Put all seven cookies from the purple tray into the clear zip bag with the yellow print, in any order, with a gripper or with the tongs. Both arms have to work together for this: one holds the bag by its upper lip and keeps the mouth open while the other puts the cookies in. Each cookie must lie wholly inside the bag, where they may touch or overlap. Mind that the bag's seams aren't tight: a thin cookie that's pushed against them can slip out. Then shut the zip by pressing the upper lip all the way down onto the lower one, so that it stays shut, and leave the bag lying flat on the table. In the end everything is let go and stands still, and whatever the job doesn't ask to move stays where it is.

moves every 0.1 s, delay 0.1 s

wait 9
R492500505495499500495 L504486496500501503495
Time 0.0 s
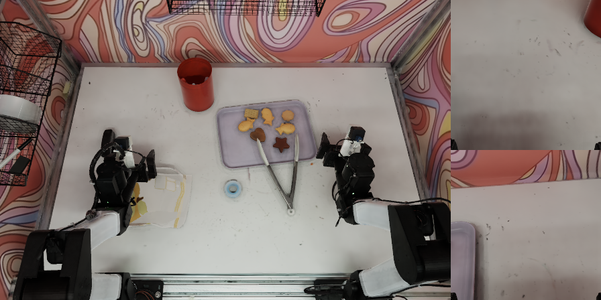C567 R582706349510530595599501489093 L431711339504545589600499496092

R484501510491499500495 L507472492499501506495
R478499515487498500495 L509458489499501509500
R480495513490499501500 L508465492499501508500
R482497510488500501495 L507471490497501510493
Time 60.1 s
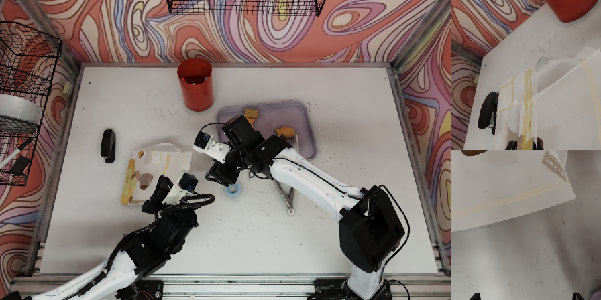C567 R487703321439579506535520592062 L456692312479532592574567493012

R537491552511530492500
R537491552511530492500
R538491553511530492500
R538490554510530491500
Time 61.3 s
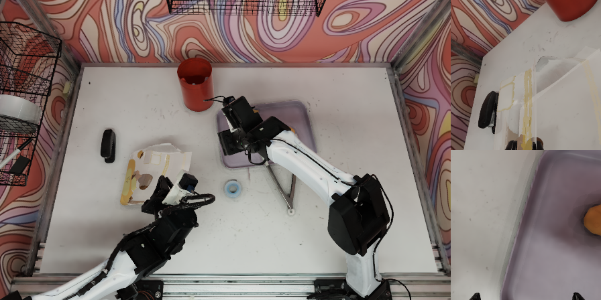C567 R502705346473589537592513537062 L456692312479532592574567493012

R538498531506516489500
R537497529507513489500
R536497528507512489500
R535497531507511490500
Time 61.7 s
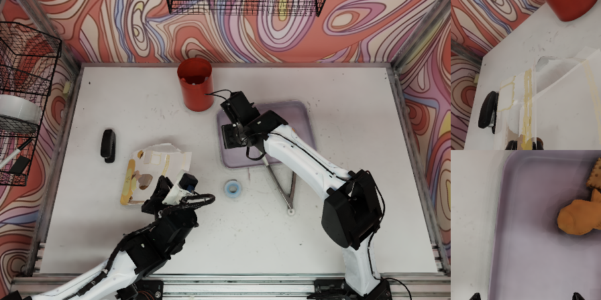C567 R505706349482590539597510523062 L456692312479532592574567493012

R534497531507511490500
R535497530507511490500
R535497529507511489500
R533496528507509489500
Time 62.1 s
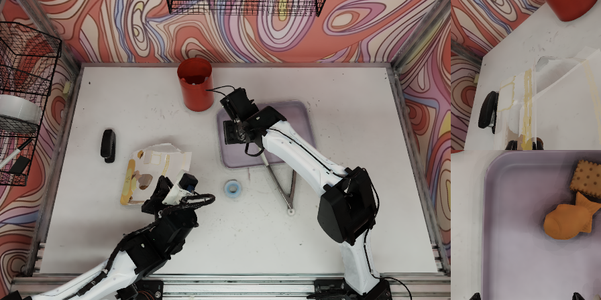C567 R507707352486591539599509514062 L456692312479532592574567493012

R532495525507507490500
R531495523507505490500
R531495522507503491500
R529494522508503491500
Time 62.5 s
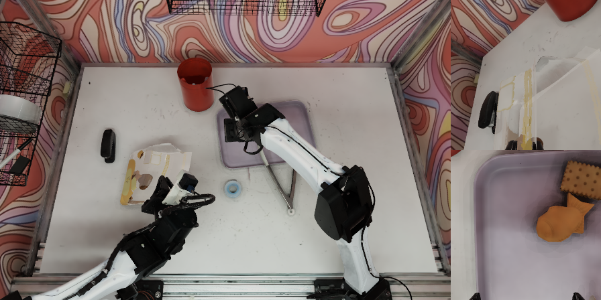C567 R508707353489592539599508510062 L456692312479532592574567493012

R528494523508502491500
R525494520508502491500
R517495515507500493500
R508496509505499495500
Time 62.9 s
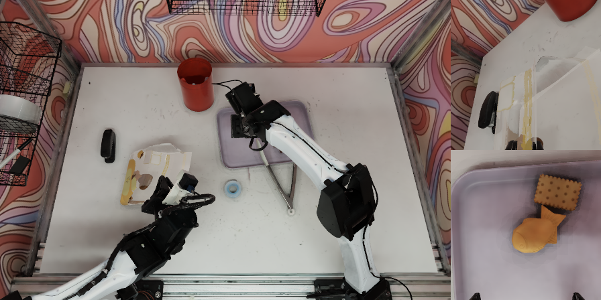C567 R513707356494591541600504507062 L456692312479532592574567493012

R503497504503499497500
R501498501
hold
hold
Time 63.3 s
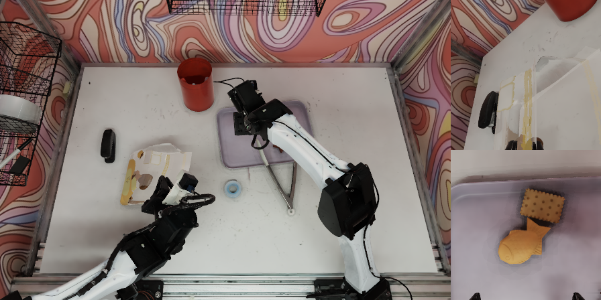C567 R516706359498589545600499507062 L456692312479532592574567493012

R499499499
R498499499
R498499499
R498499499
R498500499
R499499499
R499500499
hold
R499500499
R499500499
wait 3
R501507512500504501500
R503514525500507500500
R506521537500511500500
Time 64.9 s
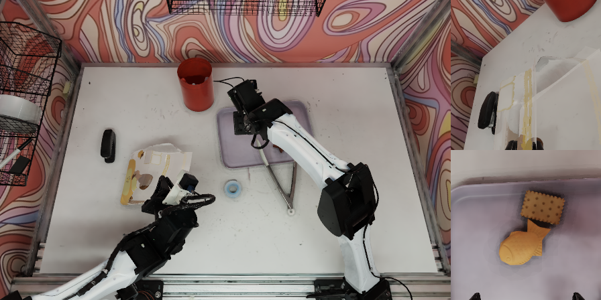C567 R515706361497589546600500507062 L456692312479532592574567493012

R509525529498510499500
R517531527497511497500
R519530528497512497500
R514523525499510497500
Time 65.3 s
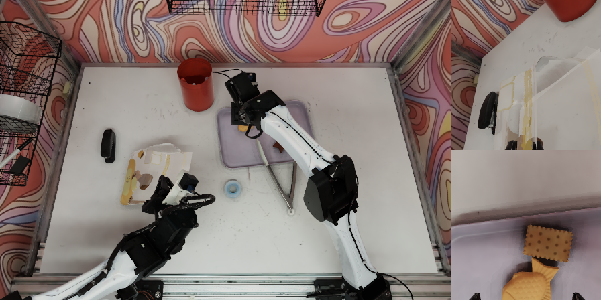C567 R514712371499589546600502499062 L456692312479532592574567493012

R514531515498508496500
R514539505497505495500
R512538502498504496500
R510538502498503497500
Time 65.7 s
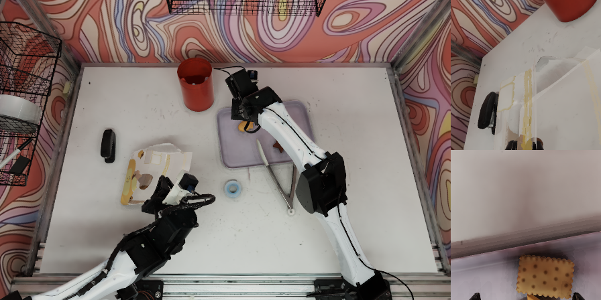C567 R515717376502589546600502493062 L456692312479532592574567493012

R509530503499503497500
R508519505500502498500
R509520502499502498495
R510520500498502497495
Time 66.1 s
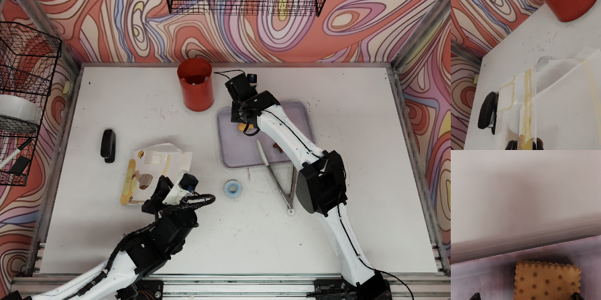C567 R516721376502588547600501492061 L456692312479532592574567493012

R510520499497502497495
R509520499497501498495
R508520498497501498495
R507519498497501498495
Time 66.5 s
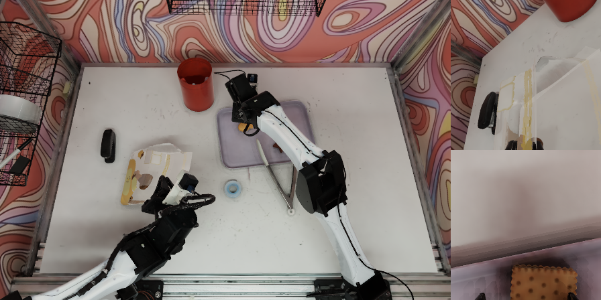C567 R516722377504588548600500492054 L456692312479532592574567493012

R507519497496501498495
R507519497496501499495
R506519497496501499495
R505518497496501499495
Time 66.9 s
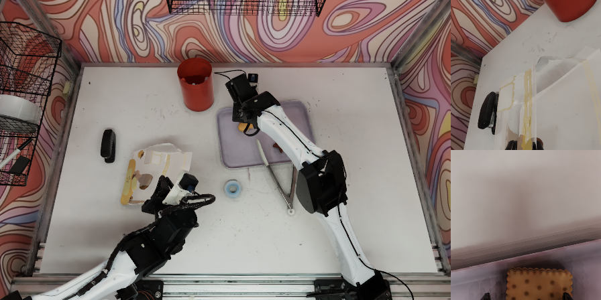C567 R517722377505587548600499491048 L456692312479532592574567493012

R505518496496500499495
R504518496496500499495
R503518496496500499495
R503518496496500500495
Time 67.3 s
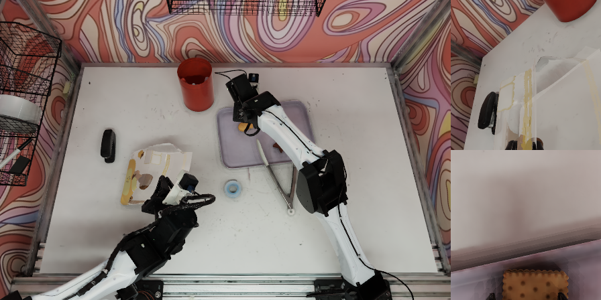C567 R518722378506587549600499490041 L456692312479532592574567493012

R502518496496500500495
R501518495496500500495
R501518495495499500495
R501518495495499500495
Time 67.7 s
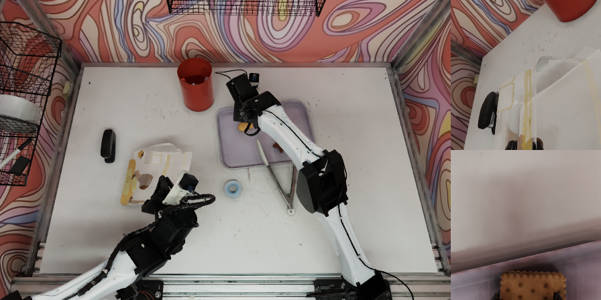C567 R518722378506587549599498490035 L456692312479532592574567493012

R502518495495500500495
R502519494495500500495
R502519494495500500495
R502518493495500499495
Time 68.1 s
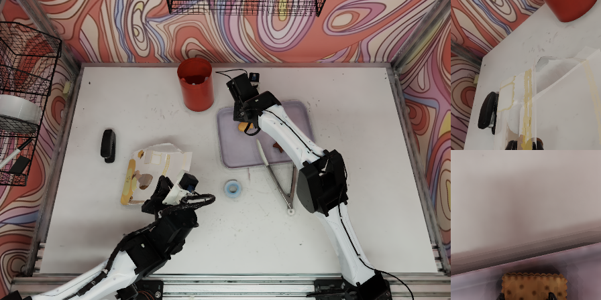C567 R518722378506587549599499490029 L456692312479532592574567493012

R501518493495499499495
R501518493495499499495
R501518493495499499495
R501518492495499499495
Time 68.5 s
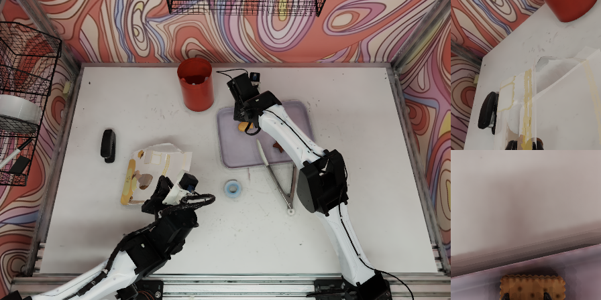C567 R518722379506587549599499490023 L456692312479532592574567493012

R500518492495499499495
R500518492495499499500
R500518491494499499500
R500518491494499499500
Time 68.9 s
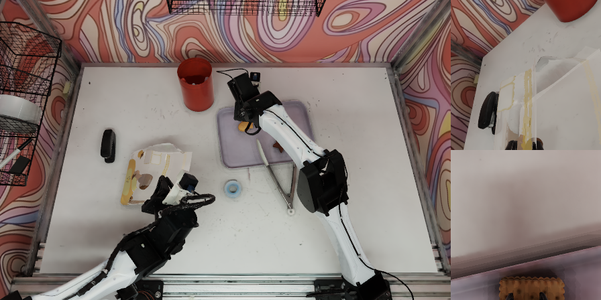C567 R518722379506587550599500489018 L456692312479532592574567493012

R500518491494499499500
R500518491494499499500
R500518491494499499500
R500518491494499499500
R500503491494499499500
R500488491494499499500
R503477483495499499500
R508466475496499499500
R510467479
